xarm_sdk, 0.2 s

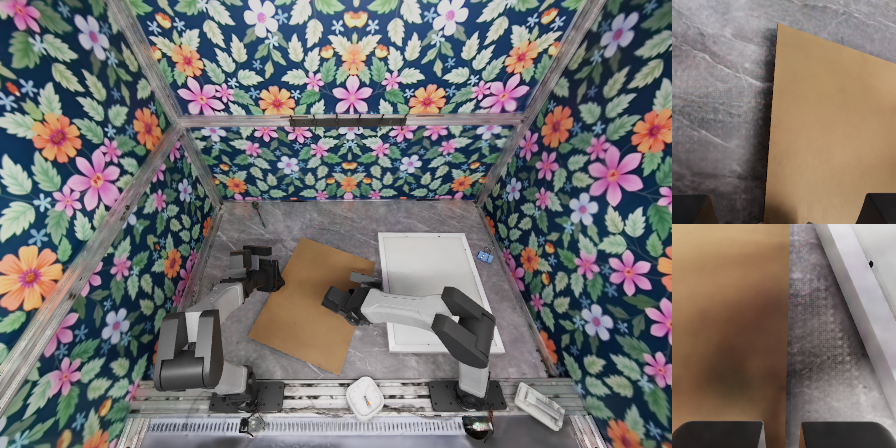R 224 -17 16, 52 -17 -83, -32 -95 -1, 0. L 328 253 40, 60 -41 -68, -29 -91 29, 30. Camera -103 47 903, 63 1 -78, 0 -100 -1
right.set_servo_cartesian([223.5, -17.0, 15.6, -179.6, -33.5, -19.0])
right.set_gripper_position(0)
left.set_servo_cartesian([328.5, 253.4, 40.3, 156.9, -42.0, -1.6])
left.set_gripper_position(350)

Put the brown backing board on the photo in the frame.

right.set_servo_cartesian([227.9, -22.5, 4.8, -180.8, -33.6, -19.9])
left.set_servo_cartesian([325.2, 245.1, 48.6, 144.8, -39.6, 3.8])
left.set_gripper_position(342)
